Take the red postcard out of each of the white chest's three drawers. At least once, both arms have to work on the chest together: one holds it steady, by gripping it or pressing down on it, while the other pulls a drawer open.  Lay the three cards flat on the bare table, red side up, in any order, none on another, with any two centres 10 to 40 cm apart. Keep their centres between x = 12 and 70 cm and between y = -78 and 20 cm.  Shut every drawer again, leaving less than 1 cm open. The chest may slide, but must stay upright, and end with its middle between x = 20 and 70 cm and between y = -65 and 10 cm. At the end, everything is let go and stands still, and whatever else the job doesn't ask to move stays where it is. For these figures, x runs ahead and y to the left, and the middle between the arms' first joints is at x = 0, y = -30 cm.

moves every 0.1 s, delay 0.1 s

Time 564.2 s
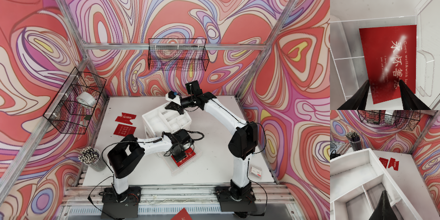C551 R500654376411545506499486599000 L525715330526596509548495413054

R512560497484504485500 L511474487497493490495
R512560497484504485500 L512475486495492491500
R512560497484504485500 L514474483494493491494
R512560497484504485500 L516472481493494490500
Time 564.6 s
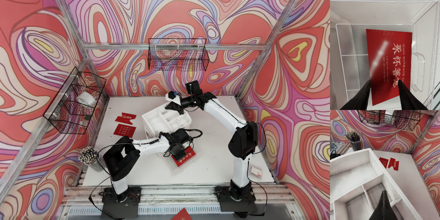C551 R500654376411545506499486599000 L525711330530595511555492417049

R512560498484504485500 L519469479493497489494
R512560498484504485500 L521468477493499489500
R512560498484504485500 L521471476493500489494
R512560498484504485500 L520474476493502489495
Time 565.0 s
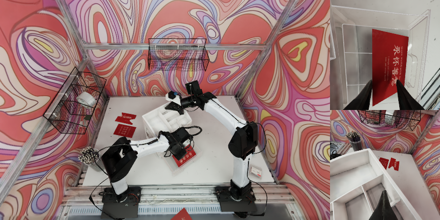C551 R500654376411545505499486599000 L526707329532594510560488421043

R512560498484504485500 L520478475494502490490
R512560499484504485500 L520480475495503491491
R512561499484504485500 L521482473496503492487
R512561499484504485500 L517483485501501494491
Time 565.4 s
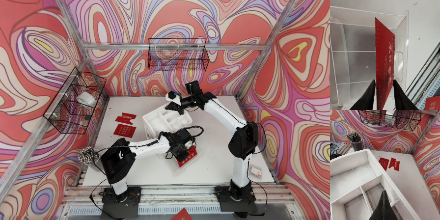C551 R500654376411545505499487599000 L530704321536593501557479420030

R511560498484504485500 L509484506507497496480
R511560498484504485500 L505485517510495497484
R511560498484504485500 L504484520511495497484
R512560499484504485500 L504484522511495496493
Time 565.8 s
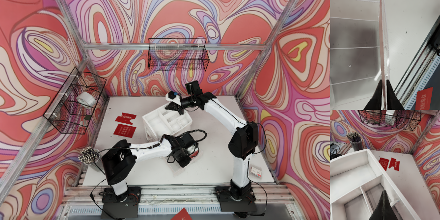C551 R500654376411545505499487599000 L532704315536593495554475420004

R512560499484504485500 L505483518509497496500
R511560499485504485500 L505483515509498496500
R511560498485504485500 L502476517509497497500
R511560498485504485500 L500469519510497498500
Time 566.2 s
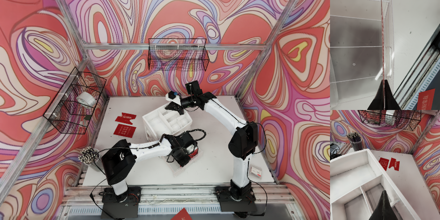C551 R500654376411545505499487599000 L531704316535594496556476421001

R512561499484504485500 L497455520515496498500
R512561499484504485500 L495444520522495497500
R512561499484504485500 L496433516526496493500
R511561498484504485500 L499426513528497491500
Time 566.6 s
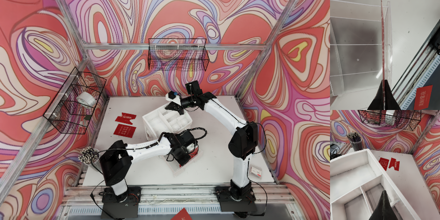C551 R500654376411545505499487599000 L529698316533594500556480420001

R511560498484504485500 L501441515523496491500
R511560498484504485500 L504457517518496492500
R512561499484504485500 L500474521514494495500
R512561499484504485500 L499480522513493497500
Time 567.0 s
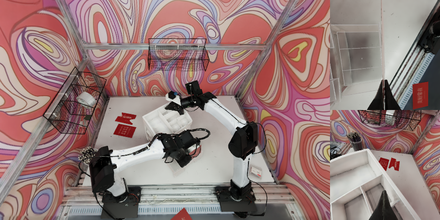C551 R500654376411545505499487599000 L530686313538592508552485416001

R512561498484504485500 L500480522513494496500
R511561498484504485500 L501479522513494496500
R511561498484504485500 L502479521512494495500
R511560498484504485500 L503481518511495495500
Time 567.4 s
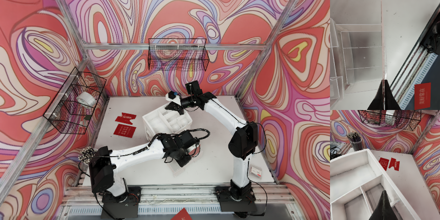C551 R500654376411545505499487599000 L529685315537592512554489416001

R512561498484504485500 L502487514508496496500
R512561499484504485500 L501495510505497499500
R512560498484504485500 L500500506
R511561498484504485500 L500502503
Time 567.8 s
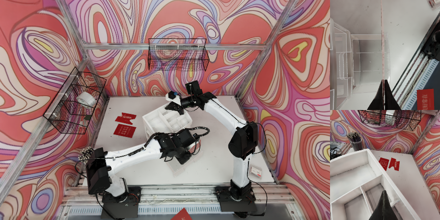C551 R500654376411545505499487599000 L530681318541589520556493417001

R511561498484504485500 L500503501
R511561498484504485500 L500503500
R512560499484504485500 L500503499
R512561499484504485500 L500503499
R511561498484504485500 L500503499
R511560498484504485500 L500503499
R511561498484504485500 L500503499
R512561499484504485500 L500503499
R512561499484504485500 L500502499
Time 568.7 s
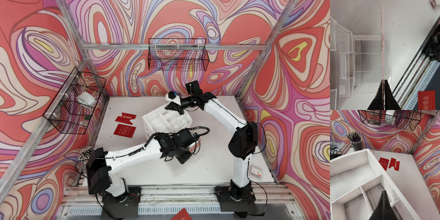C551 R500654376411545505499487599000 L530681319540589521557494418001

R512561498484504485500
R511560498484504485500
R511561498484504485500
R511561498484504485500
R514554496483504484500 L492488503500497498500
R517548493481504483500 L484476507501493495500
R519540491480504482500 L477464509502491493500
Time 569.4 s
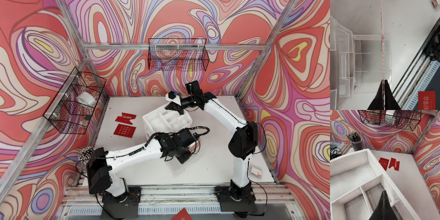C551 R500654376411546505499487599000 L529681320540589522558494419001

R517540491481503484500 L480466505502493493500
R517528491482502486500 L476455505504491490500
R518515492484502488500 L470450507504489489500
R517501496488501490500 L462441508505487486500
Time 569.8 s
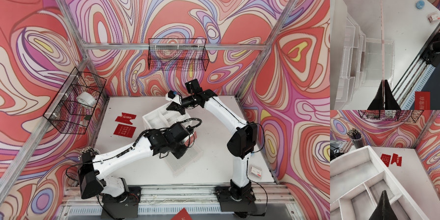C551 R502654375415553503500494600000 L524670323545585528565490424001

R515487498493499494500 L458434508507486484500
R523489492498497496514 L462441503507487485500
R532500484499496497506 L466453499505489487500
R541511479498495497500 L470462498504490489500
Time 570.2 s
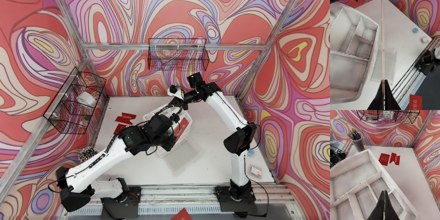C551 R506648376417556504501493600005 L512650327554573541573483433001

R533504480499495499500 L478476499502493493500
R531496477502495501500 L483480498502494494500
R532496471502495502500 L485482497502495494500
R538501466501495502500 L484481497503495493500
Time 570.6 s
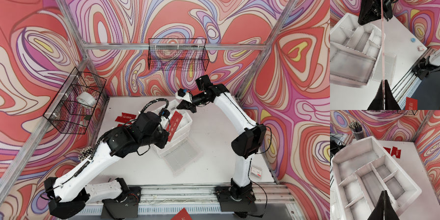C551 R518651372420559504500492600002 L506641327557567547576479439001

R539502468503495503500 L482477497504494492500
R538504469504496503500 L483474497505494491500
R534506468503496503500 L484474497504494491500
R530510467504496504505 L484477499504494492500
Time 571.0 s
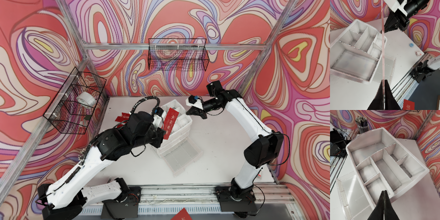C551 R530653363420560506499489599002 L502635327559562552578474442001

R529513467504496504505 L484479500503493492500
R527515469504496504500 L485481500503494493500
R524517470505496504500 L485480499503494492500
R522521470505496504500 L485479499504494492500
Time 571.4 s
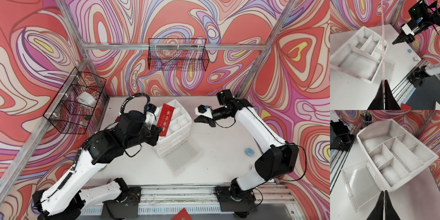C551 R541658355420559509498484599004 L498630327560556557579470447001

R520523470504496504500 L486480499504494492500
R517525471505496504500 L483478503503491490500
R515527471505497504500 L481478509503488489500
R514529470505497504500 L479477512503486488500
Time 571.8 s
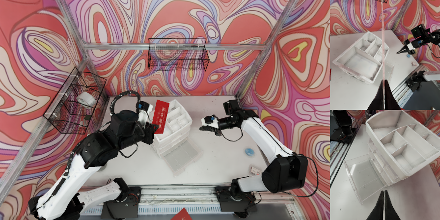C551 R548667347420558511498478597004 L494625328559551562581465452001

R512529470505497504500 L482480516503485489500
R511530470505497504500 L483483520503485489500
R509531469505497504500 L484486524502484490500
R505520477503497504500 L489488518502488492500
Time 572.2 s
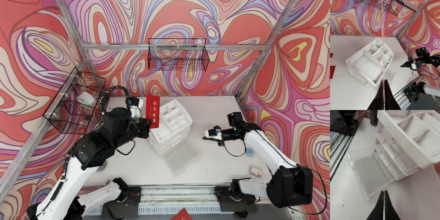C551 R553678338420558515497471596004 L488622333553547571584457466001

R504521478503498505500 L490492520501489493500
R503524477504498505500 L489495525501488493500
R505534470503498505500 L486498531500485493500
R503535472505498504500 L487501533500485493500
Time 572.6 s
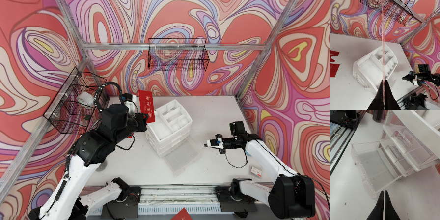C551 R556686331419556518497466594004 L483621340545546577585452479001

R502536476507498504500 L487505535499484493500
R501534479508498504500 L486507535499484493500
R500528489509500504500 L485512538498484493500
R499522497509501504500 L484514539497484493500
